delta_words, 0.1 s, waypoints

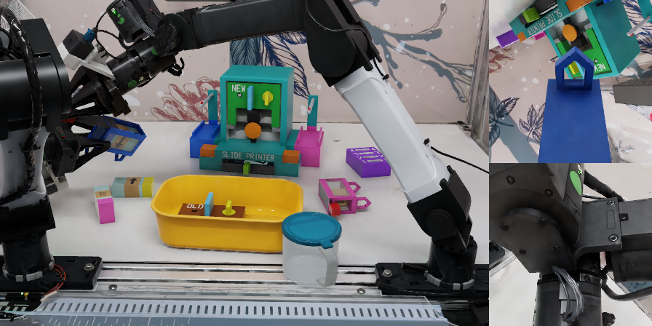R -284 255 860, -83 45 -32, -53 -45 72, 14. L -253 330 928, 76 15 63, -52 -45 73, 34. Camera 467, 0 37 93, 100 0 0

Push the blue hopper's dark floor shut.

R right 16 down 4 away 12 tipaway 2 close 14 L right 2 up 3 near 2 tipnear 1 cw 1 tipright 2 close 14
